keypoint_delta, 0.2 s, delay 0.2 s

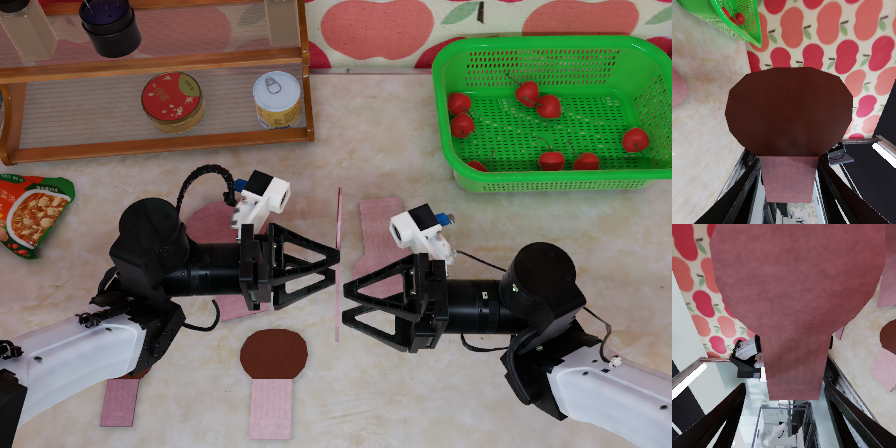R 19 623 240, -100 0 1, 0 100 2, 81. L -12 630 288, 100 3 3, 3 -100 -6, 57. Camera 848, 0 88 48, 100 0 0

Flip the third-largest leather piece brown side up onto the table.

R597497522497497511512512571 L503505467504581530470553500
